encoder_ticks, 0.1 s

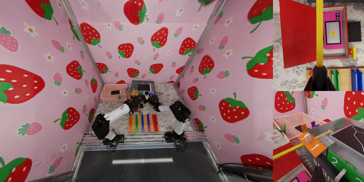R joints 34 109 49 50 -14 -3, 408 7 147, 68 72 -16, 73 -69 0, 0. L joints -44 86 66 -52 -16 -38, 262 116 125, 40 1 -92, -7 -100 -4, 20. Camera -119 87 893, 63 -2 -77, -3 -100 0
2435,3291,2605,2621,1893,2017,0,1543,3029,2798,1457,1862,1620,20

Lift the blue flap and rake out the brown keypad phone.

2433,3291,2605,2622,1895,2017,0,1536,3008,2793,1466,1856,1627,0
